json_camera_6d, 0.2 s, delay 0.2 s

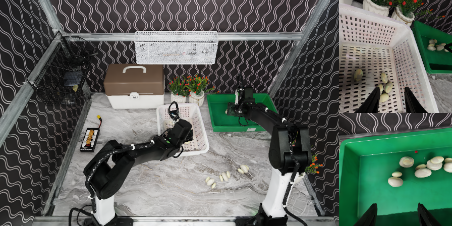R 345 -17 1020, 4 -2 100, 99 9 -4, 58. L 73 78 923, 30 -26 92, 91 -22 -36, 37. Camera 884, 0 -63 -78
{"right": {"position": [0.345, -0.017, 1.020], "rotation": [0.090, -0.996, -0.027, 0.995, 0.091, -0.043], "gripper": 0.058}, "left": {"position": [0.073, 0.078, 0.923], "rotation": [-0.293, -0.942, -0.165, 0.906, -0.219, -0.362], "gripper": 0.037}}

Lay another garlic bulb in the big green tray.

{"right": {"position": [0.300, 0.074, 0.921], "rotation": [-0.174, -0.976, 0.132, 0.981, -0.159, 0.114], "gripper": 0.059}, "left": {"position": [0.080, 0.043, 0.837], "rotation": [-0.629, -0.740, -0.239, 0.692, -0.393, -0.605], "gripper": 0.038}}
